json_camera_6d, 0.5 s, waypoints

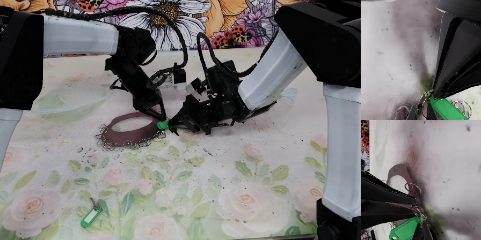R -19 8 693, -80 24 54, 59 47 66, 2. L -52 -12 703, 48 70 54, 17 53 -83, 11. Camera 512, -2 -71 -71
{"right": {"position": [-0.019, 0.008, 0.693], "rotation": [0.099, -0.848, 0.520, 0.586, 0.472, 0.659], "gripper": 0.002}, "left": {"position": [-0.052, -0.012, 0.703], "rotation": [0.863, -0.486, -0.136, 0.166, 0.528, -0.833], "gripper": 0.011}}

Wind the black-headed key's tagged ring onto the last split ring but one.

{"right": {"position": [-0.019, 0.008, 0.693], "rotation": [0.099, -0.847, 0.523, 0.577, 0.477, 0.663], "gripper": 0.000}, "left": {"position": [-0.052, -0.013, 0.705], "rotation": [0.859, -0.490, -0.144, 0.161, 0.528, -0.834], "gripper": 0.010}}
